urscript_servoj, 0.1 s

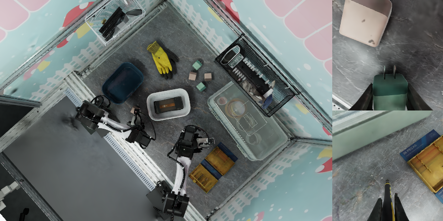R joints 39 98 66 -38 36 61, 350 -156 108, 58 -31 -75, -48 -88 -1, 16. L joints -68 85 41 -51 -15 -113, 111 142 25, 19 18 -96, 71 -70 1, 42. Camera 247 42 1517, 3 4 -100, 78 -62 0
servoj([0.6792, 1.7104, 1.1460, -0.6568, 0.6353, 1.0569]) # right
rq_move(213) # right
servoj([-1.1914, 1.4828, 0.7215, -0.8978, -0.2637, -1.9711]) # left
rq_move(143) # left

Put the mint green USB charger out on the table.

servoj([0.6783, 1.7204, 1.1287, -0.6286, 0.6999, 1.0500]) # right
rq_move(220) # right
servoj([-1.1949, 1.4844, 0.7163, -0.8962, -0.2511, -1.9738]) # left
rq_move(153) # left
